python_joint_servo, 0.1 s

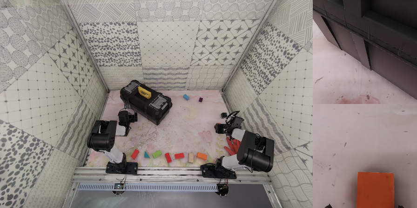R joints -22 81 28 -2 -14 -19, 302 -386 35, 60 1 -80, 0 -100 -1, 53. L joints 0 92 23 42 -5 2, 385 316 72, 88 8 -47, 6 -100 -5, 93. Camera -151 56 895, 61 4 -79, 4 -100 -2
right.servo_j([-0.391, 1.420, 0.497, -0.037, -0.252, -0.334])
right.gripper.move(0.053)
left.servo_j([-0.001, 1.606, 0.404, 0.726, -0.088, 0.030])
left.gripper.move(0.093)

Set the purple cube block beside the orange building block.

right.servo_j([-0.274, 1.395, 0.713, -0.247, -0.147, -0.202])
right.gripper.move(0.061)
